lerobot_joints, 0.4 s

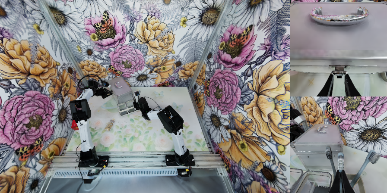R joints 38 120 66 42 11 1, 475 26 151, 88 44 -20, 45 -89 3, 5. L joints 10 139 117 -40 49 54, 571 276 108, 45 -69 -57, -84 -54 0, 22. Camera -149 -51 902, 65 -1 -76, -1 -100 0
{"right_j1.pos": 37.9, "right_j2.pos": 119.8, "right_j3.pos": 66.3, "right_j4.pos": 41.7, "right_j5.pos": 10.9, "right_j6.pos": 1.1, "right_grip.pos": 5, "left_j1.pos": 10.3, "left_j2.pos": 139.0, "left_j3.pos": 117.3, "left_j4.pos": -39.5, "left_j5.pos": 49.2, "left_j6.pos": 54.1, "left_grip.pos": 24}

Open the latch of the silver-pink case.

{"right_j1.pos": 38.1, "right_j2.pos": 119.8, "right_j3.pos": 66.3, "right_j4.pos": 41.6, "right_j5.pos": 11.6, "right_j6.pos": 1.3, "right_grip.pos": 0, "left_j1.pos": 8.6, "left_j2.pos": 143.8, "left_j3.pos": 132.6, "left_j4.pos": -58.4, "left_j5.pos": 38.2, "left_j6.pos": 57.6, "left_grip.pos": 0}
